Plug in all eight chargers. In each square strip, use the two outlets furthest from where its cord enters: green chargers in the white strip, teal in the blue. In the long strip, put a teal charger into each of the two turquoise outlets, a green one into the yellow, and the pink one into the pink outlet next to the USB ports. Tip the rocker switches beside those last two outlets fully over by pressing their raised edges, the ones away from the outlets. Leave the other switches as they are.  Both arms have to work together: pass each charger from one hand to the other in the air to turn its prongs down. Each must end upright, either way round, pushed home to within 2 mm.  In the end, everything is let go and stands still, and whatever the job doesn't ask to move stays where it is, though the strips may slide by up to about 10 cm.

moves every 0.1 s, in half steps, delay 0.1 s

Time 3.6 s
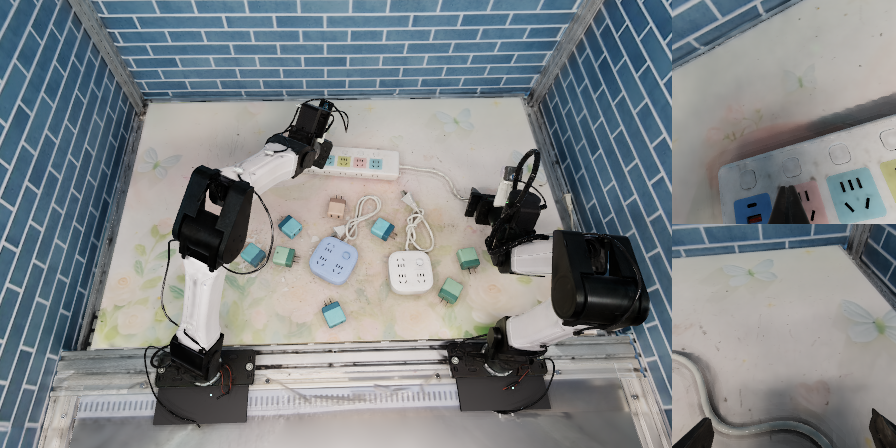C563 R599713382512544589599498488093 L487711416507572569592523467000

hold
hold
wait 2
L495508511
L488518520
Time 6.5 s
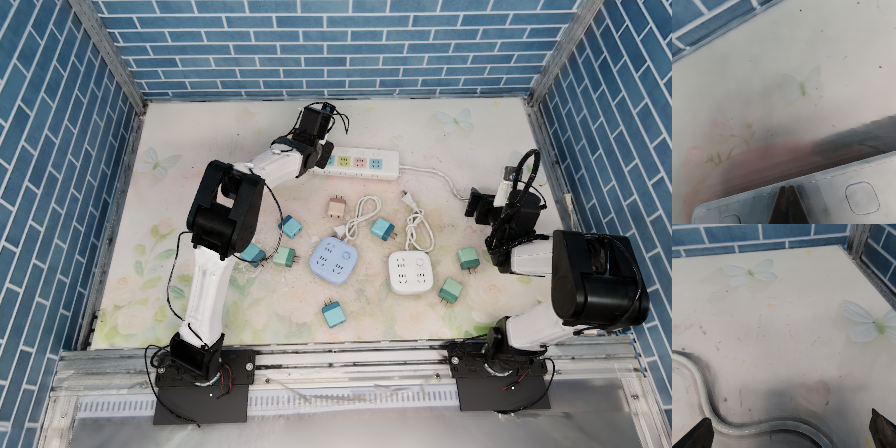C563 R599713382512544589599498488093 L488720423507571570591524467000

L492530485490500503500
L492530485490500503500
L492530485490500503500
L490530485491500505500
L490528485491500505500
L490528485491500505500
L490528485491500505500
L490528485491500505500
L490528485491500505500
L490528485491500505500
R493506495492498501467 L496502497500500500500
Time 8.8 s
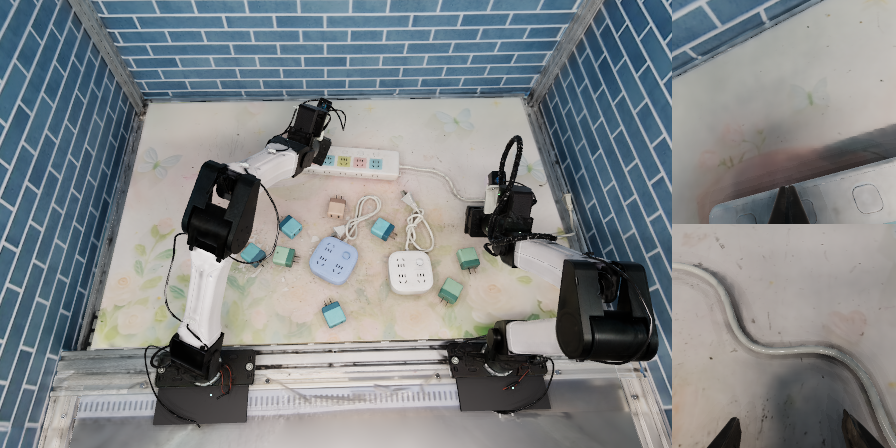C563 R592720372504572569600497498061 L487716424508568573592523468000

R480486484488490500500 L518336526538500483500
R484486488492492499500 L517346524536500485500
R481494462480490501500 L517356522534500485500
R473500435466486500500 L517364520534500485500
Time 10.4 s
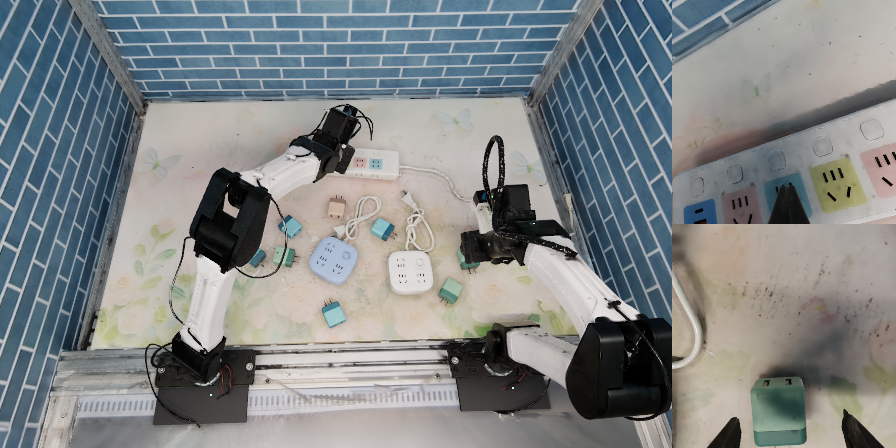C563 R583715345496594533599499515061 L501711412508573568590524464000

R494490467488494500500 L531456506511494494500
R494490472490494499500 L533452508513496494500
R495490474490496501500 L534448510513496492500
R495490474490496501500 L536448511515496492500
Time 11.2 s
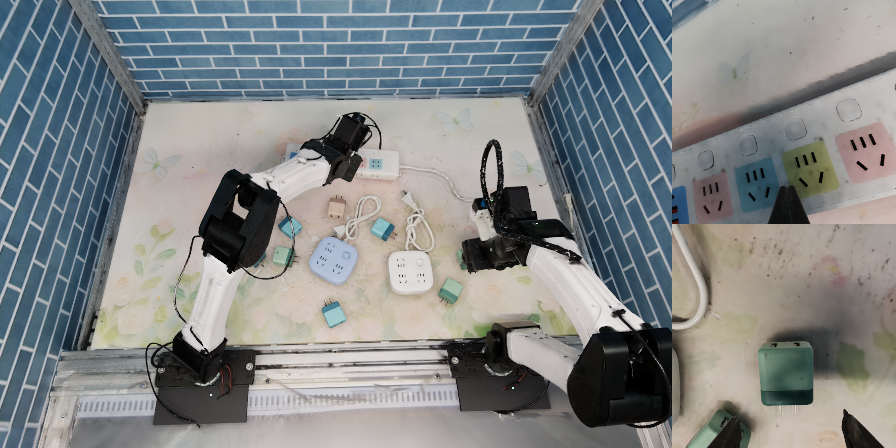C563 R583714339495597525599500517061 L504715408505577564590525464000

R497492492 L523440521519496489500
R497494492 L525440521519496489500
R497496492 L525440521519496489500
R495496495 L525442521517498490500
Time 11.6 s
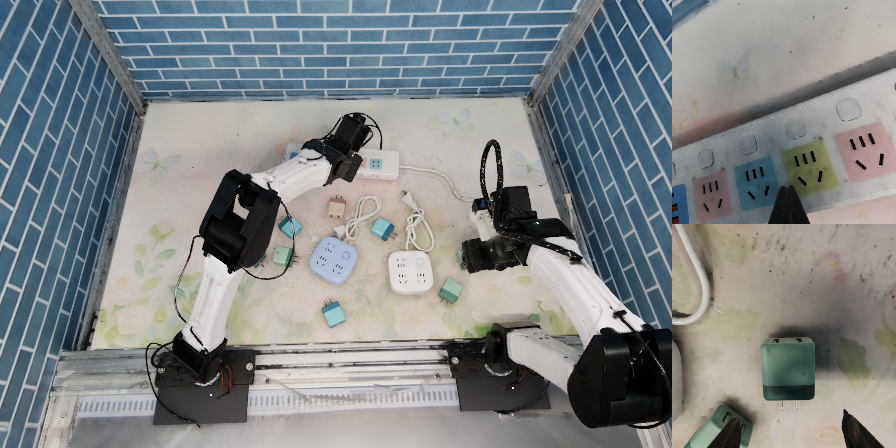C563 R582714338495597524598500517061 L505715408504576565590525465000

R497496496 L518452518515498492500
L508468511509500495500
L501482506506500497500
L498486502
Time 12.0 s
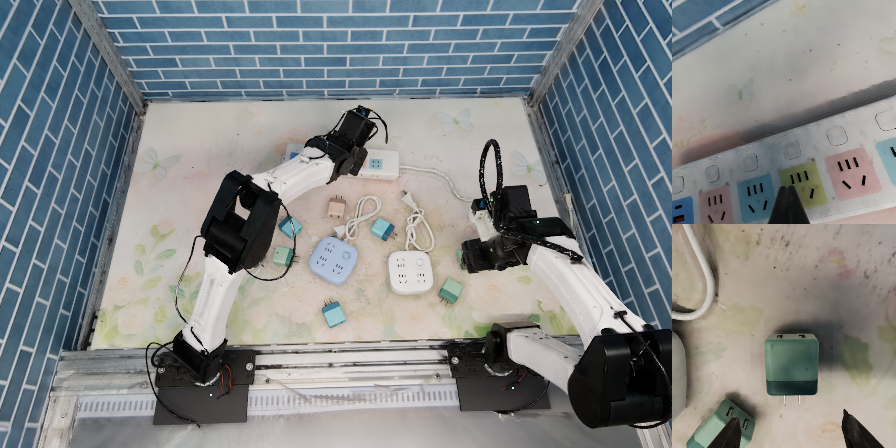C563 R582713338495597523598501518061 L507710411506572569591524467000

L498488500
L498490498
L498490498
L498492498
L498492498
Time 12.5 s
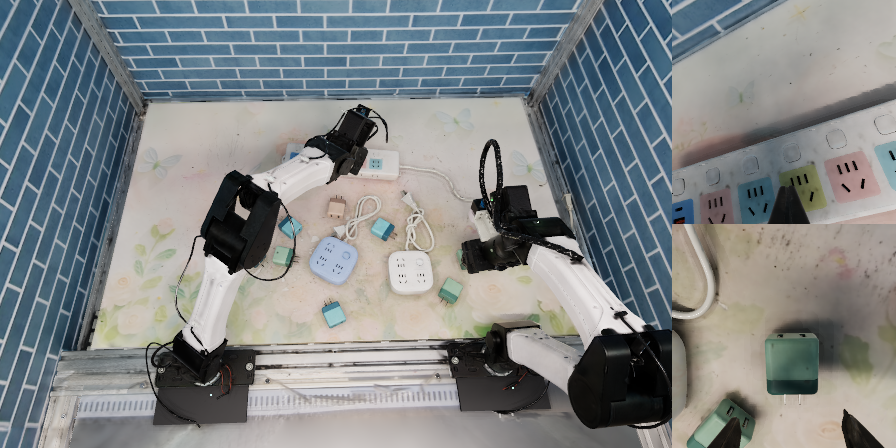C563 R582713338495597523598501518061 L508709411507571570591524467000

L497496496
hold
L499506496
L500508498
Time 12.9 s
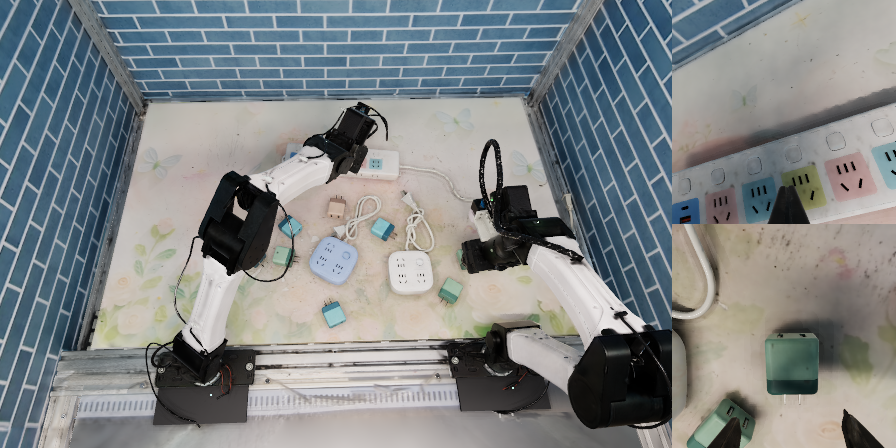C563 R582713338495597523598501518061 L508707411507571571591524467000

L500508498
L500508498
L500508498
L500508498
L500506500
L500504500
L500504500
R501520506 L496522519
R499538510502502500500 L493538537498498500500
R500552512 L497552551
R499562508 L500562561
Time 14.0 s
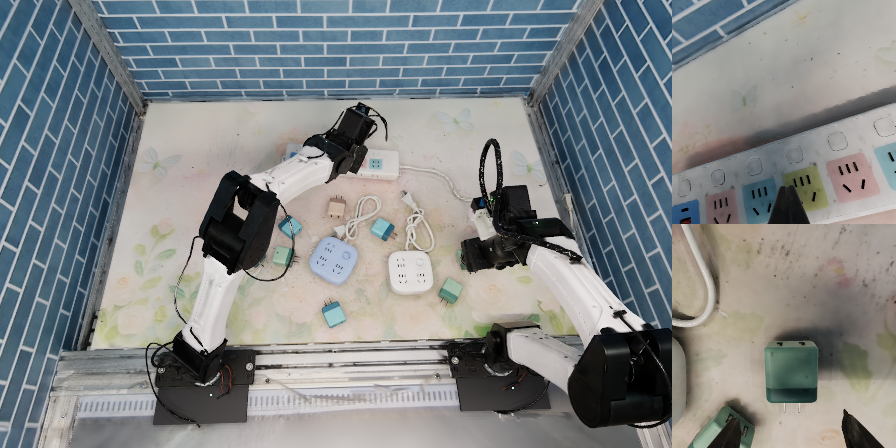C563 R582715339494597525598501519061 L507709413507571571591524467000

R501546506 L500554544
R501542510 L504544530
R499542508 L509532521
R500540502 L511522521
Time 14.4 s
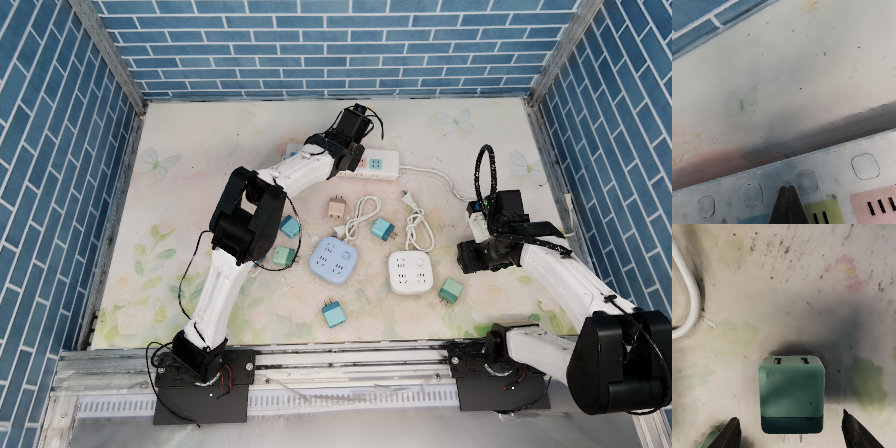C563 R582720341494597525598501519061 L506716418505572569591525468000

R502534498 L509526519
R502528498 L506532517
R501526496 L504536514
R501524490 L502538512496500501500
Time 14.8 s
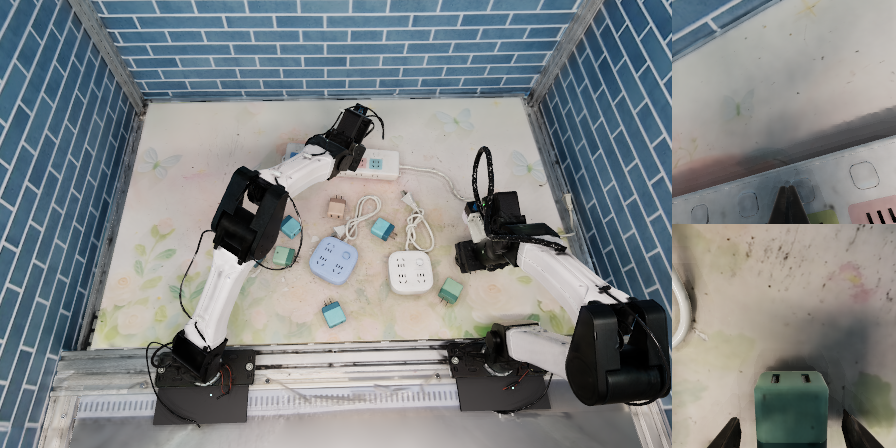C563 R582723342494596526598501519061 L507717419506571570591525467000

R502522488 L501534510
R502520488 L499536510
R502520486494502499500 L499536508
R502520486494502499500 L497536508494500501500
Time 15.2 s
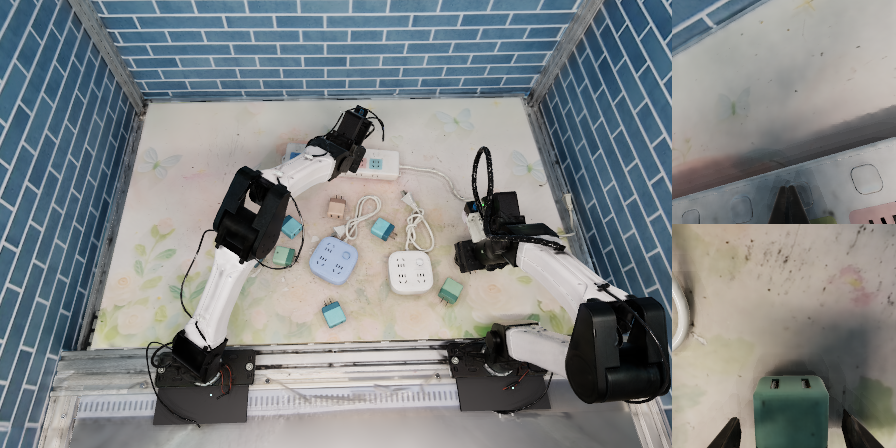C563 R582723343494596527598501519061 L507719419506571570591525467000

R502518488494502499500 L497540506492500501500
R501510494 L497540506492500501500
R502504498 L497540504492500503500
L496538503492500503500
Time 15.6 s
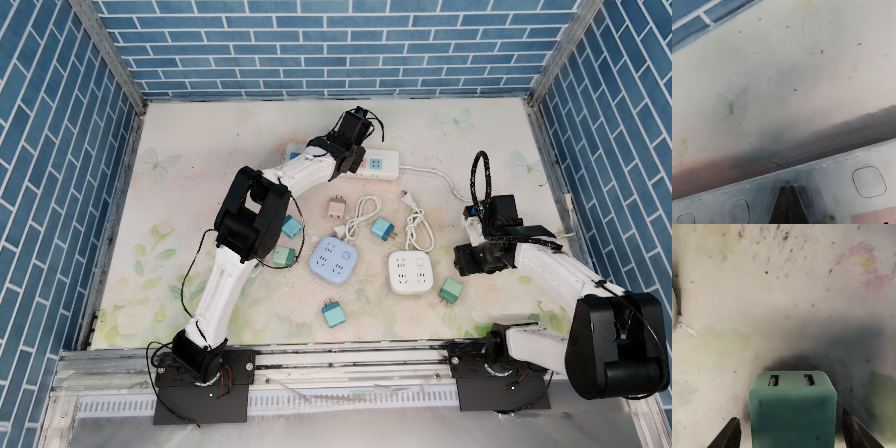C563 R582726341495597524598501518061 L507719419506572569591525467000

L496538503492500503500
L496538503492500503500
L496538501492500503500
L494540501492500503500
L494540501492500503500
L494538499492500503500
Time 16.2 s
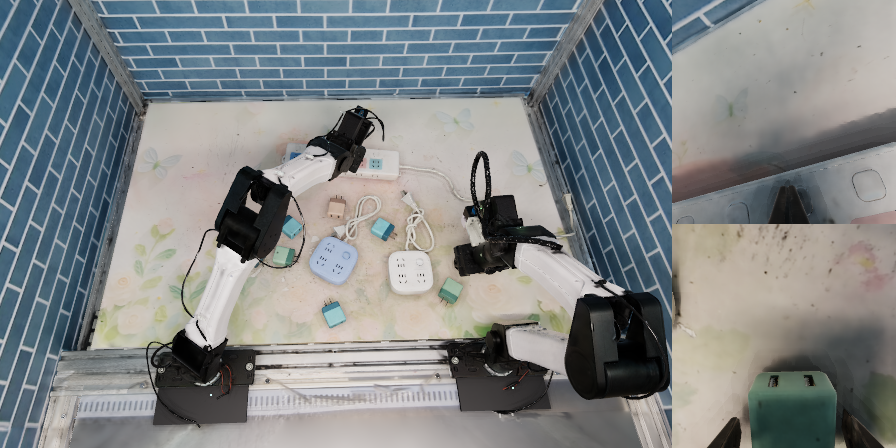C563 R582726341495597524598501518061 L508719420506571570591525467000

L493538495490500503500
L493538491490500503500
L492536489490500503500
L492536487491500505500
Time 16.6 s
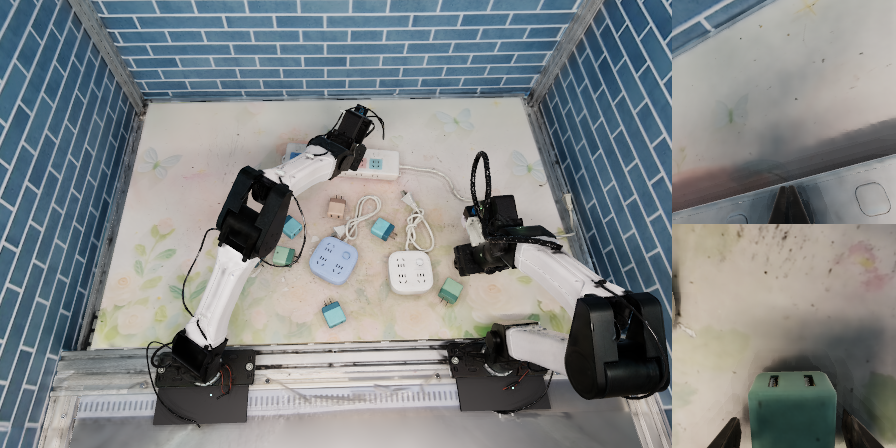C563 R582726341495597524598501518061 L508720421506571570591524468000

L490534487491500505500
L490534487491500505500
L490534487491500505500
L490532487491500505500
L490534487491500505500
L490532487491500505500
L490532487491500505500
L490534487491500505500
L490534487491500505500
R500500500500500500460 L498508498498500500500
R500500500500500500460 L503482510507500495500
R500500500500500500460 L511458519515500490500
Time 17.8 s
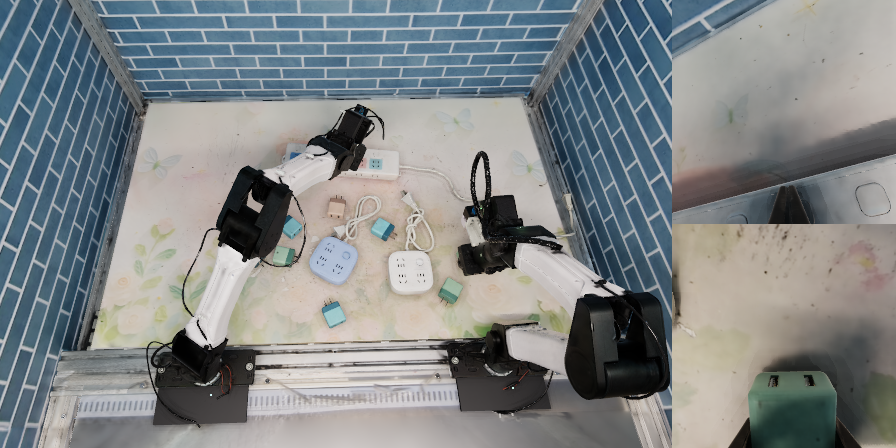C563 R582726341495597524598501518041 L508720421506571570591524468000

R500500500500500500462 L516434528522500485500
R499474504512500500462 L518398526528500482500
R497448508525500503462 L518364526532500480500
R491428511535498504490 L517342522535500477500
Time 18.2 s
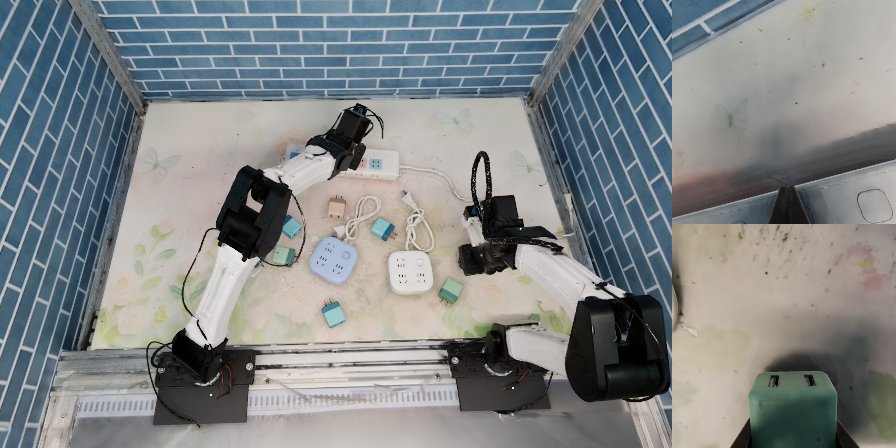C563 R582724341494596527598501518040 L508720422508570571592523468000

R493448507525498503490 L515344522534500479500
R496480499508498501490 L515346522534500479500
R499504494 L515354522532500482500
R494482499508498503490 L515338520534500479500
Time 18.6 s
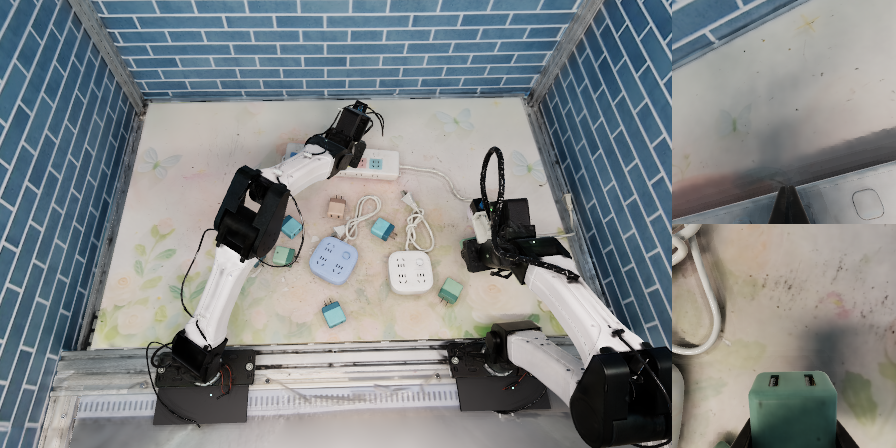C563 R581716343493591541598500519040 L508717422509568572592522468000

R494482501508498503490 L515344520534500479500
R494482503508498503490 L515344520532500480500
R497492504 L513352519532498482500
R481480507513492504490 L513350519532498482500
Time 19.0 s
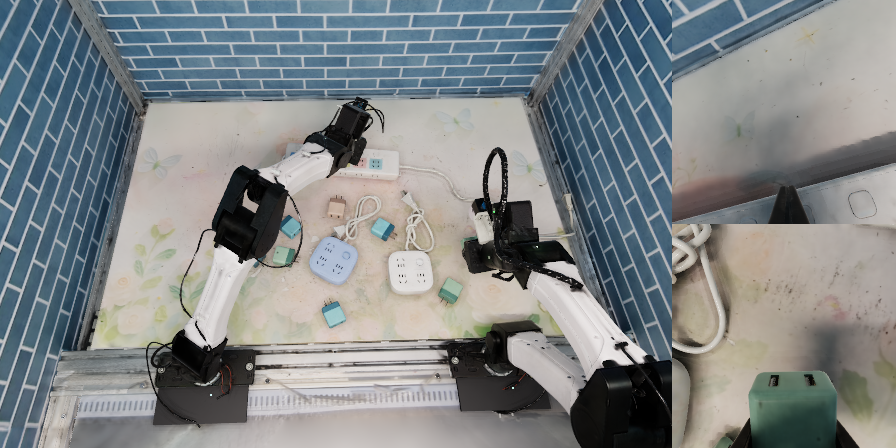C563 R581714343492590544598499519040 L509714423510567573592521468000

R481480509513492504490 L510354517532498482500
R485482508512494502490 L510354517532498482500
R493490509506498503490 L512356517530498482500
R479476511517494506490 L510350517532498482500
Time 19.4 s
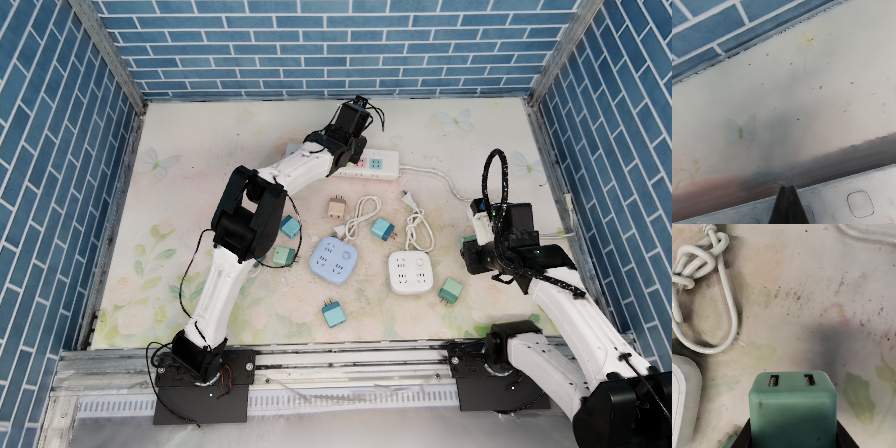C563 R579712342490588547598499522040 L509712423511567574592521468000

R479476513517494506490 L510354517532498482500
R470466516523490507490 L521352489522506481500
R467462523527488509490 L531360462512514480500
R461458523530486510490 L540370438501520480500
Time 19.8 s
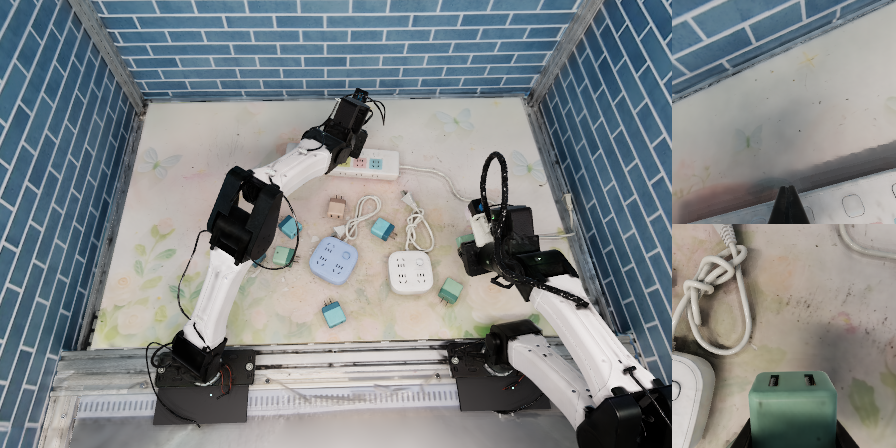C563 R576710342487584552597499526040 L509705423513564576593519468000

R457452526534486512490 L542382422493524481500
R453448526534486512490 L549394411487526481500
R453450526534486512490 L546406407486526482500
R455448528536486513490 L544412403484526482540
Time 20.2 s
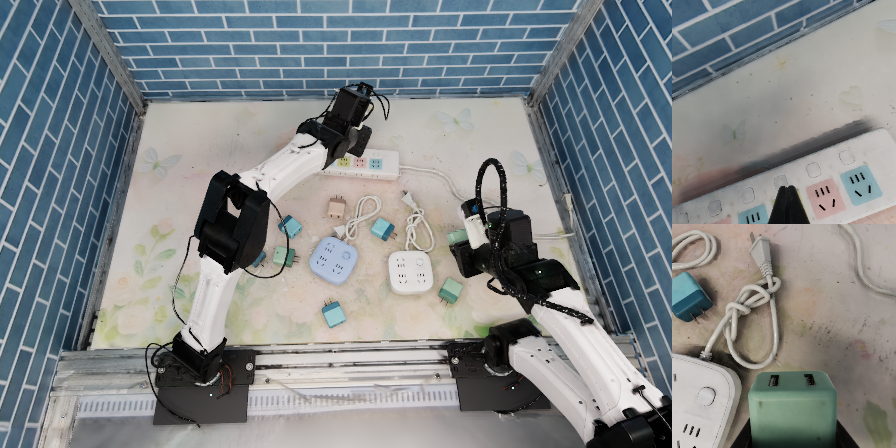C563 R570705343479577561594498535040 L513696414524568569590512458000

R458444530536488513490 L540412402482526482540
R458442530536488513490 L538412404482526482533
R456438530538486513490 L540410402482526482508
R456438530538486513490 L544402402483528480500
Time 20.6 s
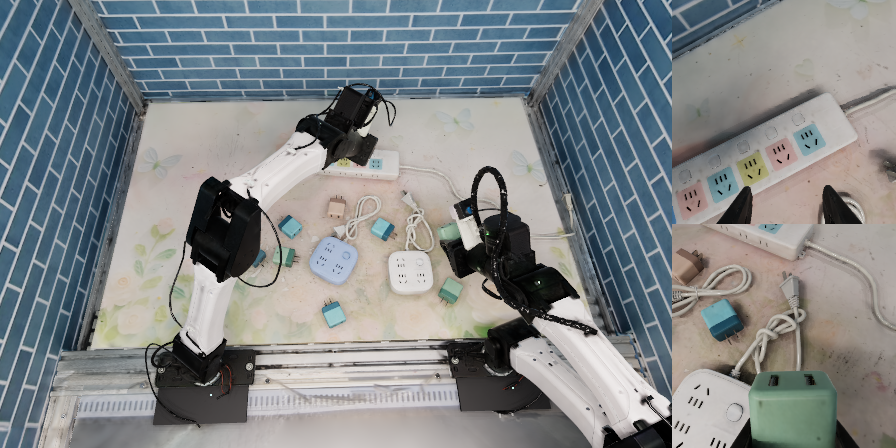C563 R564700345470567568591498542040 L517693401533576555585502447044

R457438528538488513490 L544394405485526480500
R455434528540486513490 L544386405487526478500
R456430530542486515490 L542384404485526478500
R459430530542488513490 L540388404485526478500
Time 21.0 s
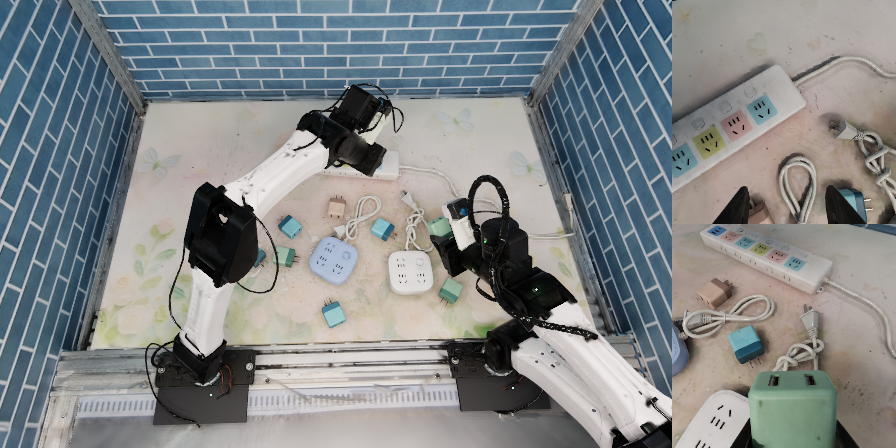C563 R558696346461557573587497549040 L522689388542582540578491438046

R457426528544486512490 L539392400483526478500
R455424526544486514490 L537396394483528478500
R457424526544486514490 L535398395483528480500
R461424525542488515490 L533396397483526480500
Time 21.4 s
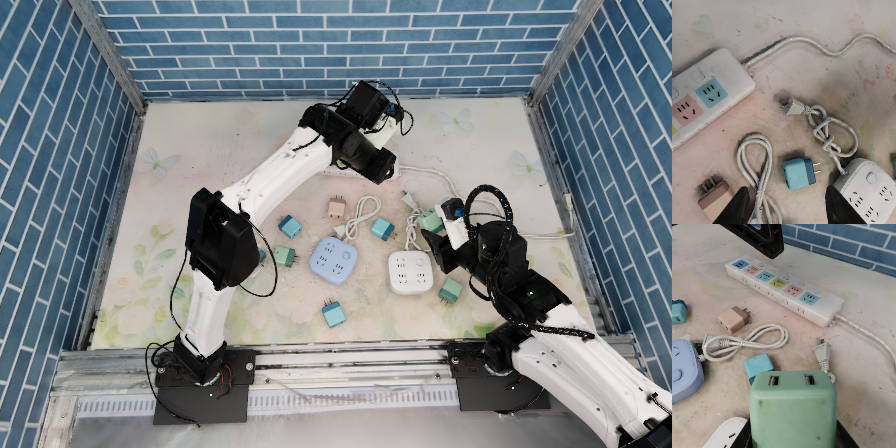C563 R552691348453545576583493555040 L527683376549584523569478431046

R465426523540488513490 L530398405485524480500
R466430521536490511490 L527410414487522481500
R470440516532490510490 L522424422488520483500
R476448513525492509490 L516436439492516487500
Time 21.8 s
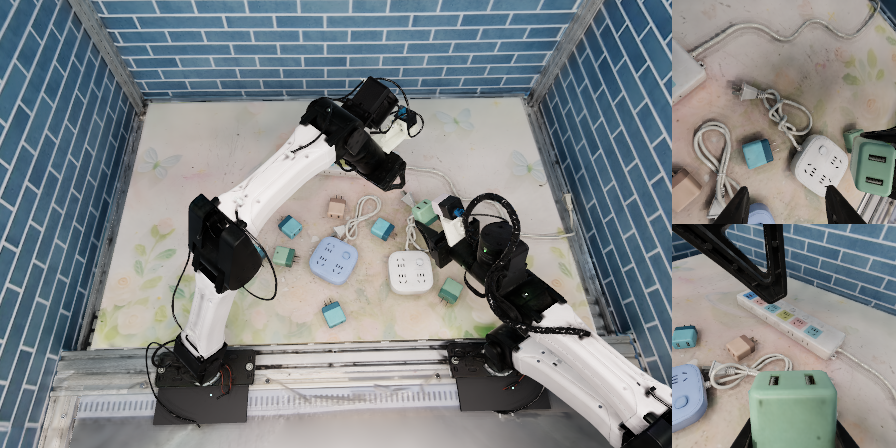C563 R548685350448532579581488558040 L531676365555583509561467428046

R481454511523494509490 L516438450496514486500
R483456508521494509490 L514446456496512486500
R483460508519494508490 L517450459498512488500
R485462508517494508490 L517450461498512488500
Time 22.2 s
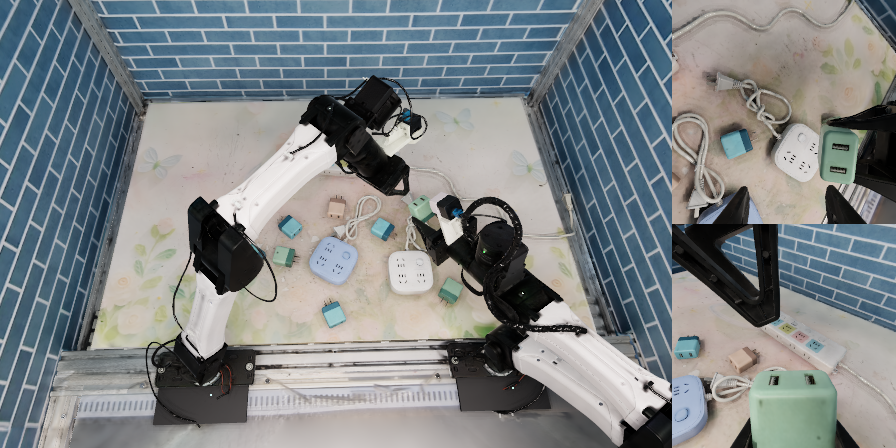C563 R546683351446527580580486559040 L532673360557582502557462427046

R485462506515494508490 L518448465500510488500
R485464506515494508490 L518454467500510488500
R487464506515496506490 L516462468499510490500
R487466506515496506490 L516464472499510490500
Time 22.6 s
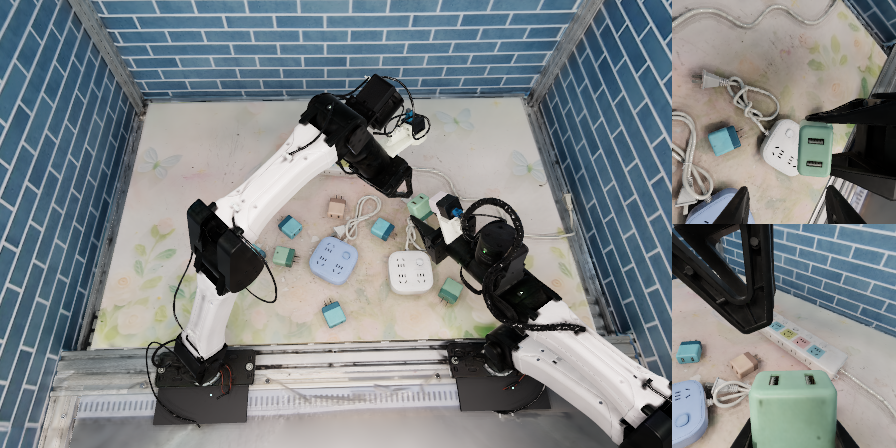C563 R545682351445525580579486559040 L533670356558581498554459427046

R488468504515496506490 L515464478503508490500
R491468505513498506490 L514466482503508490500
R493470505513498506490 L512468482505506491500
R493470505513498504490 L512468484505506491500
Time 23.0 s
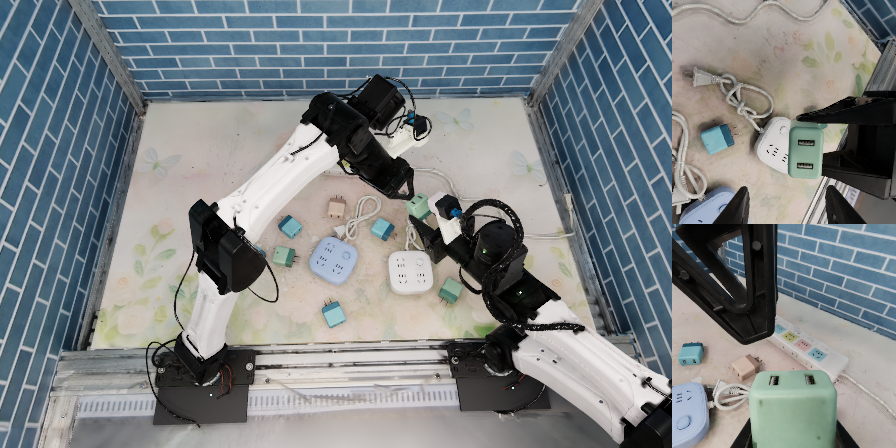C563 R544681351444524579579485560040 L534670355559581496553457427046

R495474507511498505490 L512468486505506491500
R497480504508498503490 L511468489505506491500
R496486503 L505474493505504493500
R500490500 L501486496
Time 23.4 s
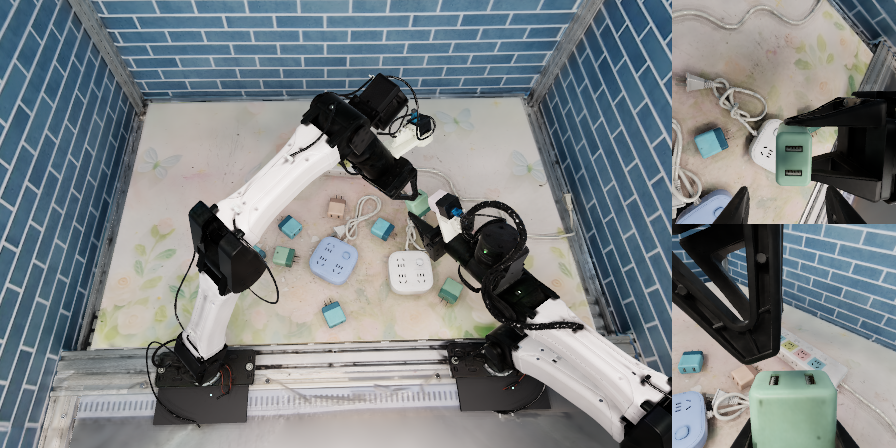C563 R543679352443519580578484560040 L535667354561579495551457425046

R500494500 L497492496
L498492498
L498492498
L498492498
L498492498
L498494498
L498494498
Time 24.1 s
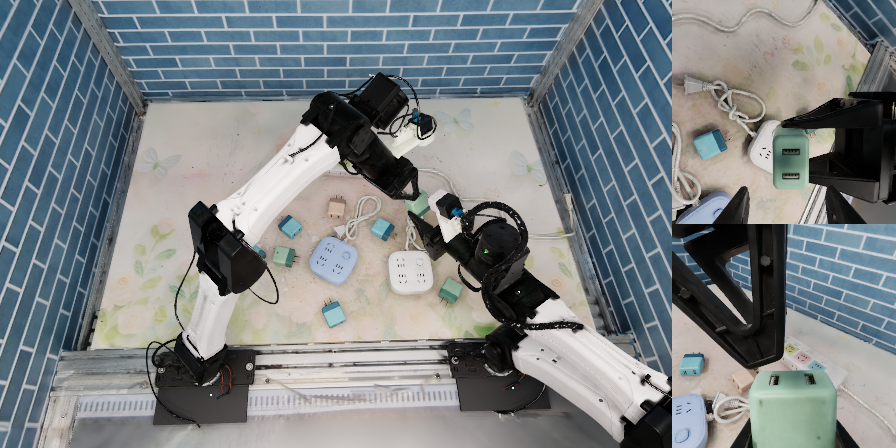C563 R543678352442519580578484560040 L536666353561579495550457425046

hold
hold
L502504502
L502504502
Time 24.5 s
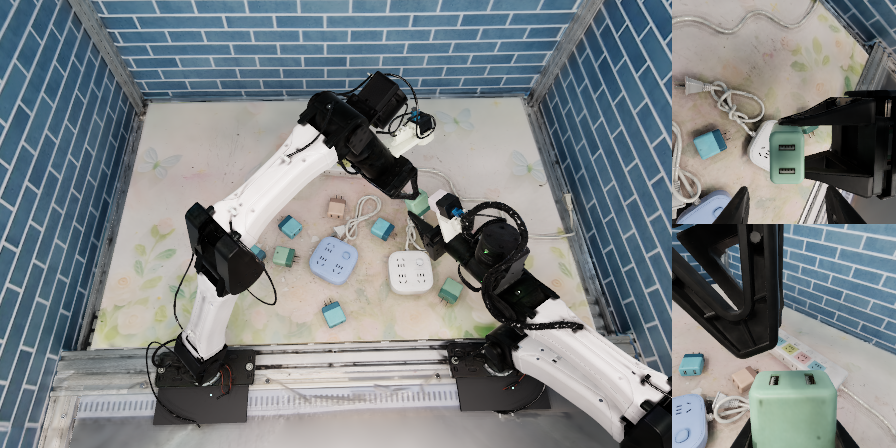C563 R543678352442519580578484560040 L535665353562579496549457424046

L502504502
L500504502
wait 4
L510512501
L520522499
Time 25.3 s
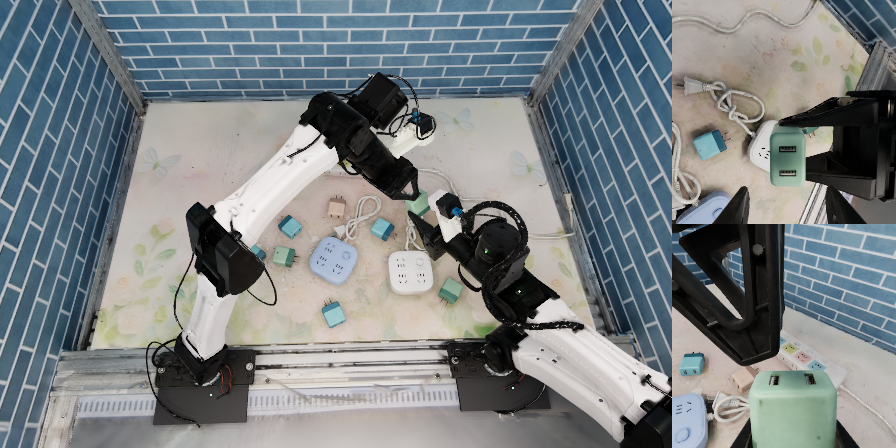C563 R543678352443519580578484560040 L535666353562579496549457424046

L520522497
L522522499
L519520506
L517520508
